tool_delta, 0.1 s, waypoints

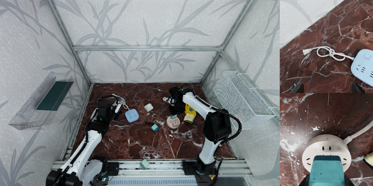R 264 770 414, 1 100 -3, 97 0 24, 40. L -154 672 418, 18 52 83, 82 38 -42, 60. Camera 864, 1 78 63, 100 -1 0

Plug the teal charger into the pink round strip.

R509498499500506500488 L500500500501499500501
